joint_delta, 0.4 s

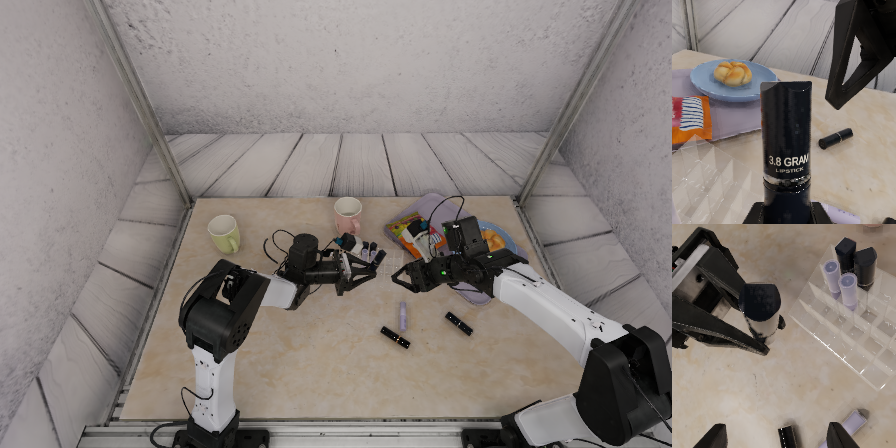R joints 22 83 62 -30 -28 1, 323 -96 182, 34 64 -69, 58 -72 -38, 52. L joints -26 114 54 44 54 3, 361 -21 140, 14 -98 -17, -97 -17 17, 19. Camera -135 61 887, 66 0 -75, 0 -100 0

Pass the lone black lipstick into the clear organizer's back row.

R506512513503483504501 L505500514517506494481
